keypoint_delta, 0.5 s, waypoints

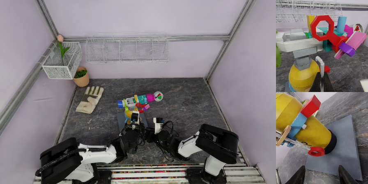R 45 793 354, -66 33 68, 68 64 35, 60. L 0 663 375, 16 7 98, 99 -1 -16, 4. Camera 878, 0 77 63, 100 0 0

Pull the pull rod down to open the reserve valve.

R594489534485576415485517480 L506474492500498499509495499
